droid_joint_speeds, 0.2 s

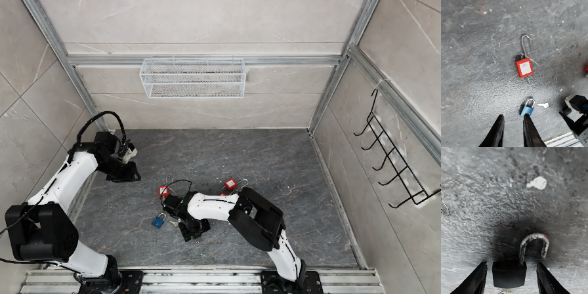R joints 63 119 80 -51 0 35, 172 31 13, 0 -1 -100, 47 -88 0, 51. L joints 2 90 76 -64 17 4, 325 268 166, 21 -29 -93, -10 -96 27, 23. Camera -120 -65 880, 65 0 -76, 0 -100 0

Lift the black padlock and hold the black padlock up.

[0.01, -0.01, -0.01, 0.00, 0.01, 0.00, 0.49, 0.00, 0.00, 0.00, 0.00, 0.00, 0.00, 0.76]
